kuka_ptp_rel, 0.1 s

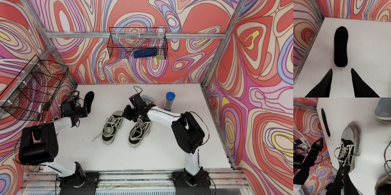R joints 41 110 79 -14 -23 67, 337 85 129, 22 72 -66, -18 -63 -75, 3. L joints 12 94 44 9 3 3, 417 386 82, 75 11 -65, 15 -99 0, 42. Camera -118 -57 873, 63 -1 -78, -1 -100 0

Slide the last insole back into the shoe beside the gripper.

L: PTP_REL {A1 0.02, A2 1.87, A3 0.87, A4 0.89, A5 0.18, A6 0.14}
L: GRIP(43.1)
